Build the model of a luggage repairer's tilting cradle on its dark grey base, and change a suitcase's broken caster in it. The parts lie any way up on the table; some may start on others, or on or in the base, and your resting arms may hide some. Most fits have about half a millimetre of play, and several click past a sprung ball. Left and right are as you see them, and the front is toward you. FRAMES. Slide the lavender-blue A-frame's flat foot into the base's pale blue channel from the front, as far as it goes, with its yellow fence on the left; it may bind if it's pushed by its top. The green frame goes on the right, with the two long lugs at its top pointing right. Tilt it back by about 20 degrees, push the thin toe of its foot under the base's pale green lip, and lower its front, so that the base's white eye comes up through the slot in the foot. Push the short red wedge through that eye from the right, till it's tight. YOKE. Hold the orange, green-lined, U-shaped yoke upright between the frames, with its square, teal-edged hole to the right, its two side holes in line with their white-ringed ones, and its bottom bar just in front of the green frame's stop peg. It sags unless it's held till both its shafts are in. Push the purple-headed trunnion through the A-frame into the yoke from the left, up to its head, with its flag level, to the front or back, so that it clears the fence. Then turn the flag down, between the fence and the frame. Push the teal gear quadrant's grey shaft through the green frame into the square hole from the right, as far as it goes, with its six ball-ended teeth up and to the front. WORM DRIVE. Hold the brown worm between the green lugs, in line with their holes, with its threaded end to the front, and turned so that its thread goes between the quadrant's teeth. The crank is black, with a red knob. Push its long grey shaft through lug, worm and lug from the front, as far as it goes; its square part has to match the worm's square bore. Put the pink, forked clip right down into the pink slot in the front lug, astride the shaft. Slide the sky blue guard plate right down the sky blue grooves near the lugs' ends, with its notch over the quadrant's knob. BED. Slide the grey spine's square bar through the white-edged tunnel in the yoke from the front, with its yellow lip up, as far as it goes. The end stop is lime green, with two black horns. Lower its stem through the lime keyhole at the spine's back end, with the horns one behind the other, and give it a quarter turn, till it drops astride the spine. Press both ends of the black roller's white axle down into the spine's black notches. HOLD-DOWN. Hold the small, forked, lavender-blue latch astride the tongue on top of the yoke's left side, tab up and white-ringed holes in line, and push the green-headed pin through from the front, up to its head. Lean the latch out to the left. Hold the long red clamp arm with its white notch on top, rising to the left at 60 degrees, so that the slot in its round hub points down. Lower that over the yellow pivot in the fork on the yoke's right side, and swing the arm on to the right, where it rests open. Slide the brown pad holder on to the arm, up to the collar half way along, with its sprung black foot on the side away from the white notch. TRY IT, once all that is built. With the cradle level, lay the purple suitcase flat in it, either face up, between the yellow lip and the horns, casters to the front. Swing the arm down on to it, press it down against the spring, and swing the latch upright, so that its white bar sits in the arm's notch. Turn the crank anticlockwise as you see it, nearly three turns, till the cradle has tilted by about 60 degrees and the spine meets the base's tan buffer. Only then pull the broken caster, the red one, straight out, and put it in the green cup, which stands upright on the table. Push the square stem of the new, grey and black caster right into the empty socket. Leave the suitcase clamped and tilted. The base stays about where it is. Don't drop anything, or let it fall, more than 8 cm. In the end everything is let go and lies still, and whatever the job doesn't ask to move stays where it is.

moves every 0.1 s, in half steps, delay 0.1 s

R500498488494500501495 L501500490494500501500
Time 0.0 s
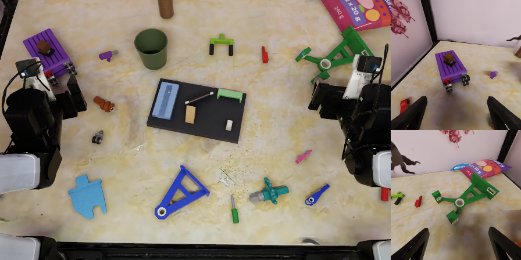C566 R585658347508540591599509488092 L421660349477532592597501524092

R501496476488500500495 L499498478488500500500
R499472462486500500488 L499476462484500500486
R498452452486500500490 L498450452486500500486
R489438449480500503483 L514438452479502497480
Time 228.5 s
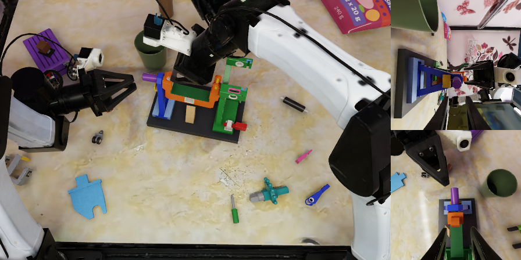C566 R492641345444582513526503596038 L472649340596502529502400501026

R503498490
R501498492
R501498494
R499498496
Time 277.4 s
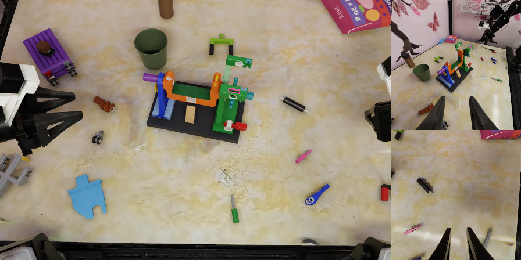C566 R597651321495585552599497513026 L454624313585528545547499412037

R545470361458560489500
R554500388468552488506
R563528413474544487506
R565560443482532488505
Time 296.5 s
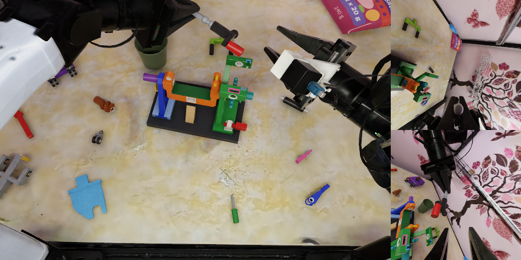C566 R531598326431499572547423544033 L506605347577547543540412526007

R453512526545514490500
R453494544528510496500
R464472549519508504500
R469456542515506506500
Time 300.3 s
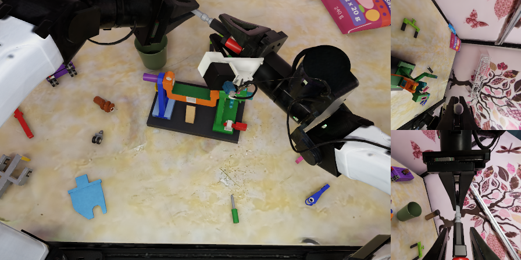C566 R512604339433491574541413526036 L506604348577547543539412526007

R500500500500500500464
R500500498500500500485
R500500500500500500486
R500500500500500500486
R500500500500500500486
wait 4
L500500500500500500514
L502500500500500500511
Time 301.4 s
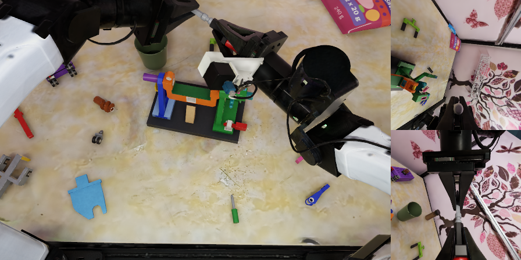C566 R512604339433491574541413526014 L506604348577547543539412526008

L500500500500500500509
hold
R500496500
R500496500
L489498489498502502500
L477494481
L472492473496504502500
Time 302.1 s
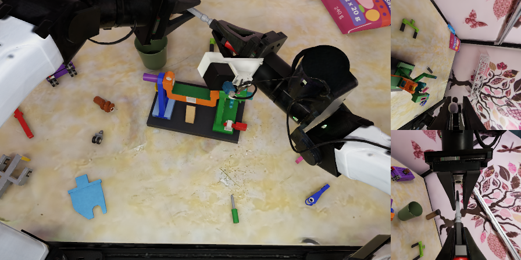C566 R512604339433492574541413527014 L506604348577547543539412525018

R500496500 L475488475
L464472472498502498500
L458462471500500498500
L464466472
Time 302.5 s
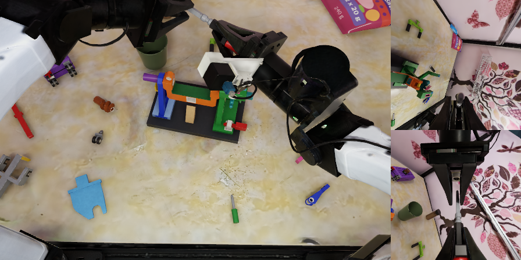C566 R512604339433492574541413527014 L502604347576548543540412527018

L477472477
L491482479
L494490485
L494490487
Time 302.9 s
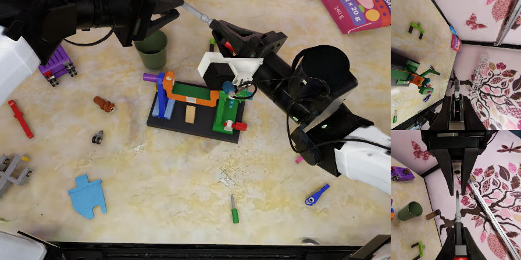C566 R512604339433492574541413527014 L499601345576548544540412526018

L494488487
L495488489
L495488491
L497490494
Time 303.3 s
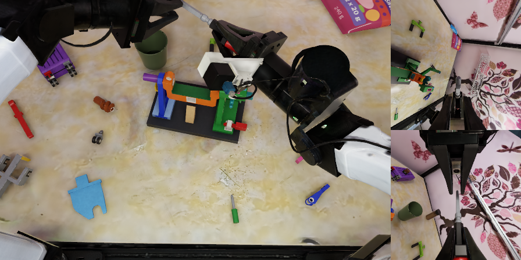C566 R512604339433492574541413527014 L499601344577548543540412527018

L500494498
hold
hold
hold
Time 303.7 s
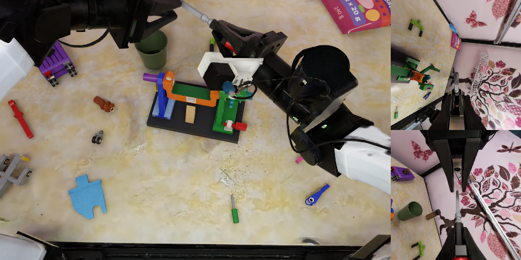C566 R512604339433492574541413527014 L498600343577548542540412527018

R509508493492496503490 L497496504500498502506
R519518488481494507490 L492492503499496504506
R535528475467492510490 L452500518499476520505
R551540461455490512490 L412512536496458535500
R568552449445488513490 L366526541496440551500
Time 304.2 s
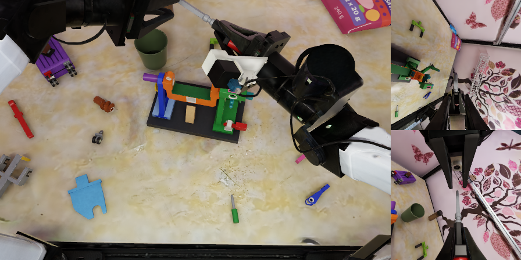C566 R515603338432493573544416532014 L496598344574550545541413528024

R571566440437484514490 L339530537494432559500
R570576436431482513490 L327528518492432564500
R568580433429480513490 L321518501490434566500
R567582429427478515490 L323522486488440566506
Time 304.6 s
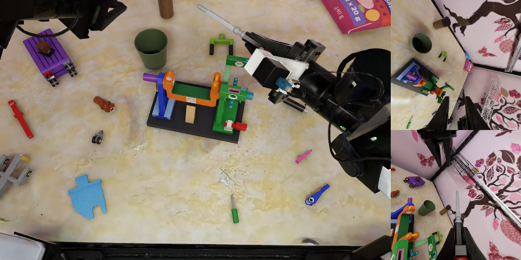C566 R527604332430501572550429550014 L474601350544565562551425543025

R565584425425478516490 L328528480484444567506
R564584421426476518490 L364568491473456558505
R562582417426476518490 L396600507466466549500
R560578418426476520490 L440638522460480535500
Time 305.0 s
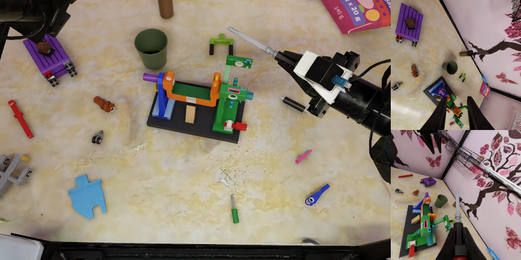C566 R541608326427512567553448567014 L452604349509576564556443560031

R558574416428476521490 L468666530455488526500
R550562421434478523490 L482682520452494520500
R543542424445480523490 L486678514454496518500
R532530431456480520490 L484672502458496518500
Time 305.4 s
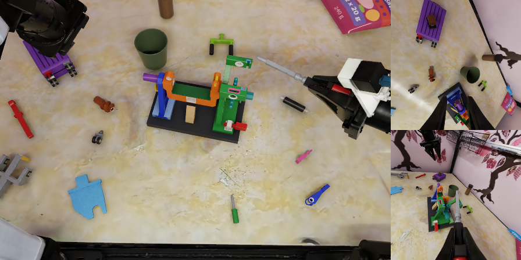C566 R554616320424524560554474580014 L448627352498589546558464573032

R526526438460482519490 L483668494458496518500
R519522445466486518490 L482658484460496517505
R513518448470488518490 L481648478462496517505
R506512453476490517490 L480628472466498516500
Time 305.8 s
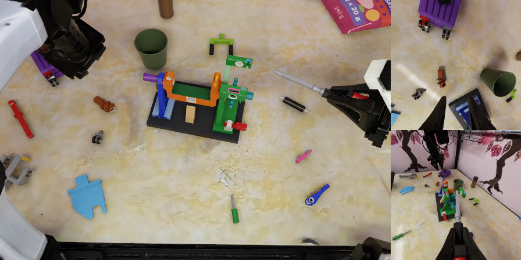C566 R561619316421530554553488584014 L447651350495596526559482579035

R503506459480490519490 L480610468470498516500
R500502466484492518490 L480588470474498515500
R498498472486494518490 L480574470476498515500
R494494472490496515490 L481556474481498512500
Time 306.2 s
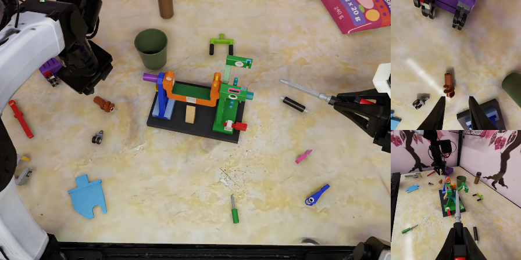C566 R564621315420533550551494586014 L447664347492599515560493580036

R491492475492496515490 L483542476485498512500
R489492475492496517490 L483534478487498512500
R489492477492496517490 L484530482487498512500
R489490479492498517490 L483530480487498512500
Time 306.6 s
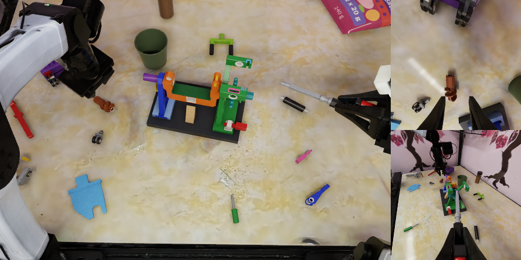C566 R564621314420533549551495586014 L447667346492599513560495580036

R491490481492498517490 L483530480487498512500
R492492483492498515490 L486526482489498511500
R492496485491498511490 L490518485493498507500
R495500489493498507490 L495508491495498505500
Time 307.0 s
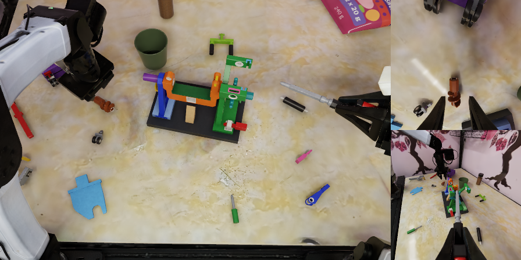C566 R564620313418530548550498587014 L445670345488599510559499580036

R497502492 L497502494
hold
hold
L504496501
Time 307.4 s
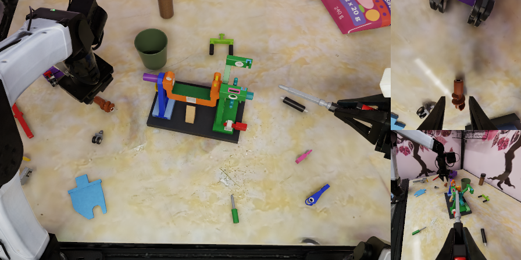C566 R563620311416529547549502587014 L444671344486599507559502580036

L502496504
L502496504
L502496504
L503496506
L502496504
L501496504
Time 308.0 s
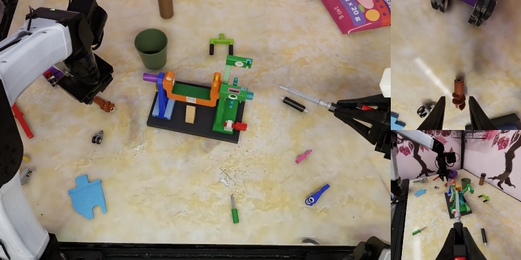C566 R563620311416529547549502587014 L444671344486599507559502581036

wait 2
L506508501
L510516503502502500500
L509522505
L506528503
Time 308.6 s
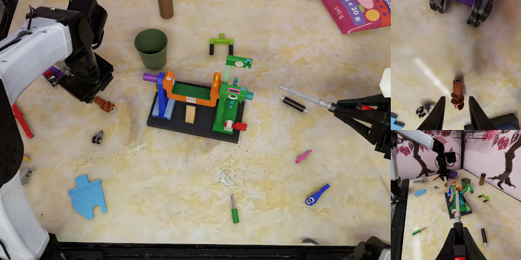C566 R563620311416529547549502587014 L444671345486599508559502581036

L500532500
L496534497
L496526499
L496524499
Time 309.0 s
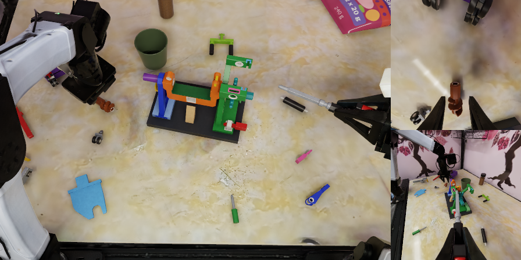C566 R563620311416529547549502587014 L445674345486599509559501581036

L498526498
L498526496
L497528494
L497528492498500500500
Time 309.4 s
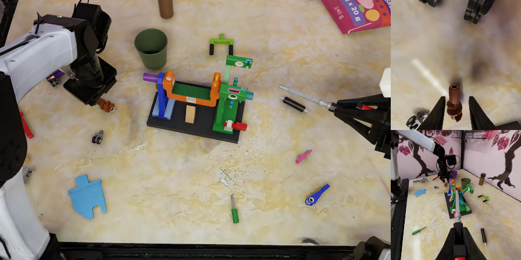C566 R563620311417529547549502587014 L445676346487599509559501581036

L497526492
L497520494
L497516494
L497514494
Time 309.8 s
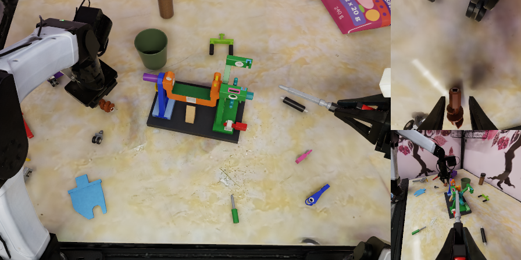C566 R563620311417529547549502587014 L445677345486599509559501581036

L497512494
L497512492
L497510494
L498506498
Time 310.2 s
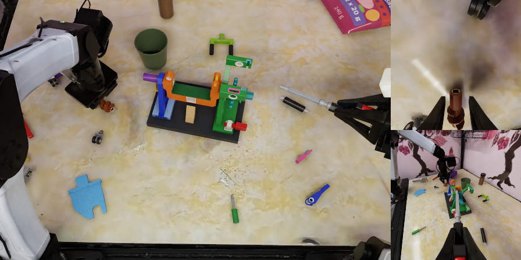C566 R563620311417529547549502587014 L445678345486599508559501581036

hold
hold
L498502498498500500464
L498502498498500500464
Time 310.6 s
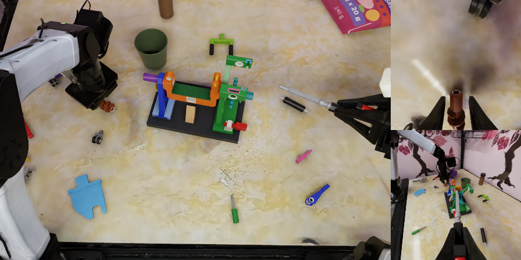C566 R563620311417529547549502587014 L445679345486599509559501581026

L498500498498500500484
L498500498498500500483
L498500498498500500483
L497480492496500501490
L496462484494500501490
L499442492498500500490
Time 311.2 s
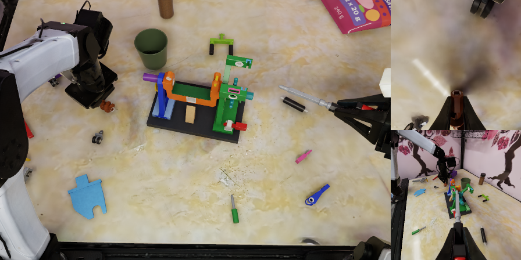C566 R563620311417529547549502587014 L444679344486599507559503581017

L503424508
L504432514508500499490
L503448510508500499490
L502466500
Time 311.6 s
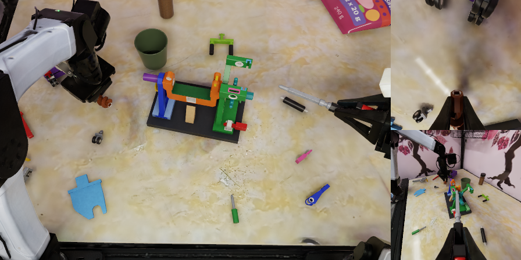C566 R563620311417529547549502587014 L444673345486599505559504581017

L502468500506500499490
L502468504508502499490
L503468506508502499490
L503474506508502499490
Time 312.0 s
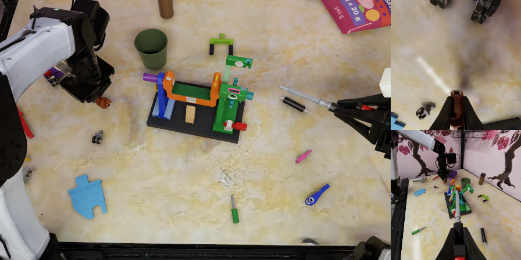C566 R563620311417529547549502587014 L444672344486599505558504581017

L503486506
L501496504
hold
hold
